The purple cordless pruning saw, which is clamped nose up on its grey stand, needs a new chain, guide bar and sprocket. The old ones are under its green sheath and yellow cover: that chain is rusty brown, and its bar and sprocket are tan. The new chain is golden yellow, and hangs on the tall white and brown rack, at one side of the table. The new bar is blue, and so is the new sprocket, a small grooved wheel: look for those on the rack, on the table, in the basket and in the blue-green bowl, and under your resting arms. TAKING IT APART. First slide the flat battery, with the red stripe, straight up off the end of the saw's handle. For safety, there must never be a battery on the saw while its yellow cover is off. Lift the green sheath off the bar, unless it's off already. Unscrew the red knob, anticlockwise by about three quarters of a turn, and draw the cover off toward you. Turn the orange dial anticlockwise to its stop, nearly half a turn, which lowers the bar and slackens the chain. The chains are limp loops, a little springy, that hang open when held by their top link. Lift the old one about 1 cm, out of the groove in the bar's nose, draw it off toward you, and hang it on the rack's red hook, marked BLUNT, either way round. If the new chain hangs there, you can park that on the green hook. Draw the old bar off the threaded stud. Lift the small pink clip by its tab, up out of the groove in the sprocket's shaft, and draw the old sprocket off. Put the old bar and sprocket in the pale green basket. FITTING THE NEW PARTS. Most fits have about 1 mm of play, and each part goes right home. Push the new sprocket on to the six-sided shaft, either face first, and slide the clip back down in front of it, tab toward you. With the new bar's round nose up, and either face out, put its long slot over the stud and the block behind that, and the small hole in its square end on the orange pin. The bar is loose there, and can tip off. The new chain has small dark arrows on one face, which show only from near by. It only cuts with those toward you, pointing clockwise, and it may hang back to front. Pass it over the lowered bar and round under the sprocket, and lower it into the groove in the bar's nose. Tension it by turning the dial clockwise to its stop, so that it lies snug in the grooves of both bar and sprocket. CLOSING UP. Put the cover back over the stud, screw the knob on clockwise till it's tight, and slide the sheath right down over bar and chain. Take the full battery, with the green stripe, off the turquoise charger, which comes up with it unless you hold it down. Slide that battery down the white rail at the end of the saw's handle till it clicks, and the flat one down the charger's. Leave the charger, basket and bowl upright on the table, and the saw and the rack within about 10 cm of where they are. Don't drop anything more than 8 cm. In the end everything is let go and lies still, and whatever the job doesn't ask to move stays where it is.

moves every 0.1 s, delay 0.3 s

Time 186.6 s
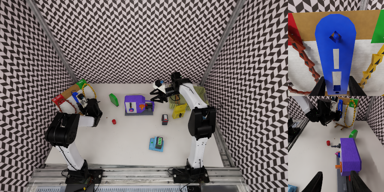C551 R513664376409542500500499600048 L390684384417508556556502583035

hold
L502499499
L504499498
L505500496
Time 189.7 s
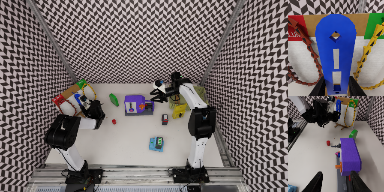C551 R513664376409542500500499600048 L397683380418508556557501582035

L570505479502515499490
L567504476502518499490
L567501476503521498490
L569499476503525498490
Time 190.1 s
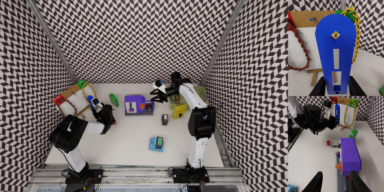C551 R513664376409542500500499600048 L416685377426508567567500574035

L570499477503527498490
L573498481503530498490
L576499483502533498490
L579500492502532499490
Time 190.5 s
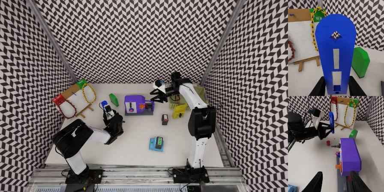C551 R513664376409542500500499600048 L442688367448508585585501552035

L582504499501530501490
L562505515500522502490
L544503528500514501490
L523500524501508500490
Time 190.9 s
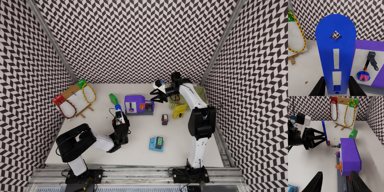C551 R513664376409542500500499600048 L465687361478507597597498522035

L511502516500504501490
L506506508499503503490
L505506506499503502490
L505506505499502502490
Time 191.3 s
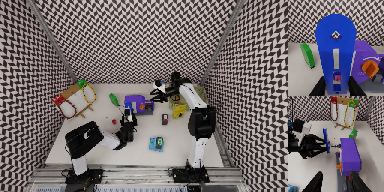C551 R513664376409542500500499600048 L477687366491507599600497509035

L504506505
L503505505
L502503504
L501500503
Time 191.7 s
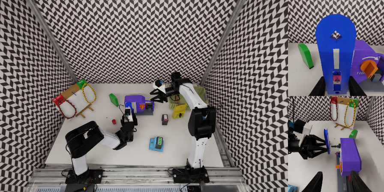C551 R513664376409542500500499600048 L478688366493507600600498507035

hold
hold
hold
hold
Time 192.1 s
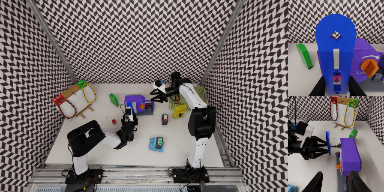C551 R513664376409542500500499600048 L479689368494508600600499506035

L499500502501500501490
L499500505
L500500507
L501497508503501499490
L502495508503501498490
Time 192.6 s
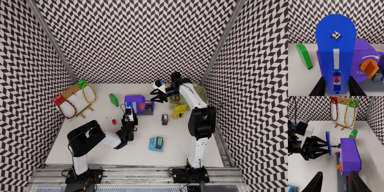C551 R513664376409542500500499600048 L479689368494508600600500506035

L501494508504501498490
L501493505503501498490
L501493503503501497490
L502493500503501497490
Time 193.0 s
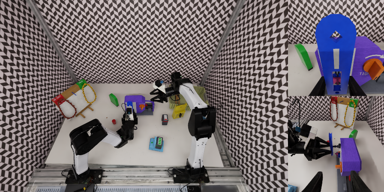C551 R513664376409542500500499600048 L478691370494508600600502506035

L501493500503500497490
L501494500502500497490
L501495500502500498490
L501495500
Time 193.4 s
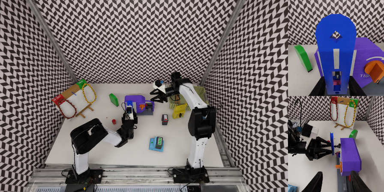C551 R513664376409542500500499600048 L478690371494507600600502506035

L501496500
L501498500
hold
hold
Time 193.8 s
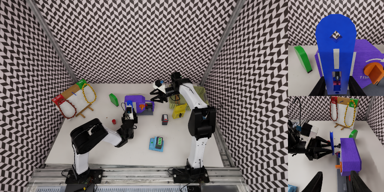C551 R513664376409542500500499600048 L478690371494506600600501506035

hold
hold
L500501502
L500502504
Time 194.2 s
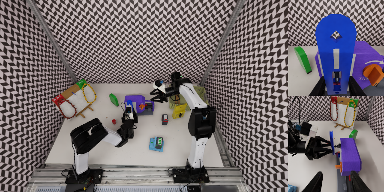C551 R513664376409542500500499600048 L478689372494505600600500506035

L500502506
L499503508
L499503508
L500502508
L500502505
L500501503
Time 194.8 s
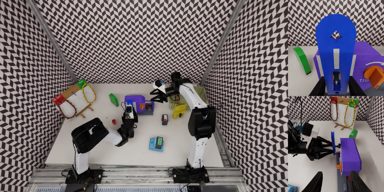C551 R513664376409542500500499600048 L479689373494505600600500506035

L499502502
L499502501
L499501501
hold
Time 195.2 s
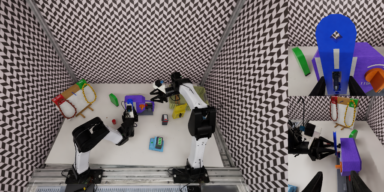C551 R513664376409542500500499600048 L479689375494505600600500506035

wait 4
L500501503
L500501506499500500490
L500501508
L500502508
L500503508
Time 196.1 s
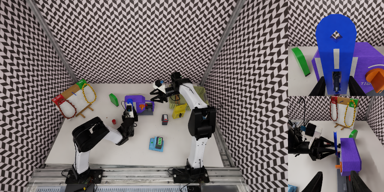C551 R513664376409542500500499600048 L479689375494505600600500506035

L500502509
L500502506
L501502503
L500502502
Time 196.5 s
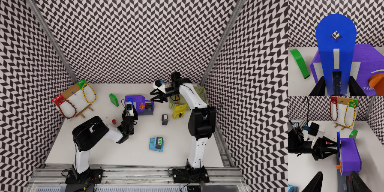C551 R513664376409542500500499600048 L478689378494505600600500506035

L500502502
L500502501
L500502501
L500502501
L500502501
L500502501
L500500500
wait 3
L500500500500500500516
L500500500500500500516
L500500500500500500512
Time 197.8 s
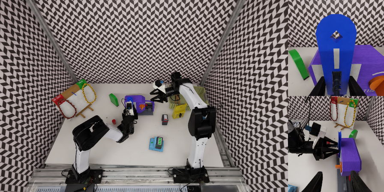C551 R513664376409542500500499600048 L478689379494506600600500506035

L500503498
L500503498
L500503498
L500503486
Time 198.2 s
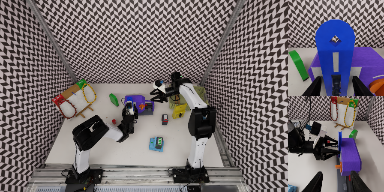C551 R513664376409542500500499600048 L478689379494505600600500506049

L500502474
L496500464
L496490459501501499500
L473471478500503497500
L450460497498506498500
L433458513495509500471
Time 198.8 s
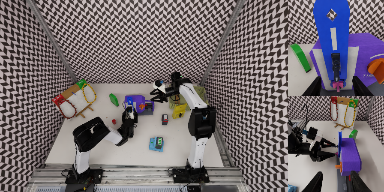C551 R513664376409542500500499600048 L478694374495509599600505504049

L430465520491512503471
L440478517487518507483
L448488514483522510500
L453490511481525511500
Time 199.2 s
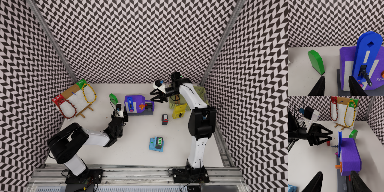C551 R513664376409542500500499600048 L460680372497509600600502503029

L456484511481527510500
L458476507482529508500
L459473503481530507500
L461470499480532506500
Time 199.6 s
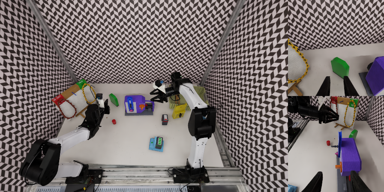C551 R513664376409542500500499600048 L434672380505522598600507494021

L463470497479533504500
L466485507479533500500
L468497515480532496500
L481513522484527493500
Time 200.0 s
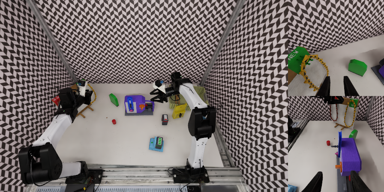C551 R513664376409542500500499600048 L411656387519535591596512475021

L492520523487522492500
L507515508492516493500
L513502498497511495500
L513494491500507497500
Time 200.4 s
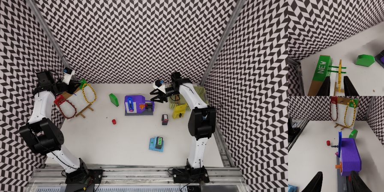C551 R513664376409542500500499600048 L394653399538549578589505454021

L510489493502505499500
L508488494503504499500
L507488495503504500500
L506488496503503500500
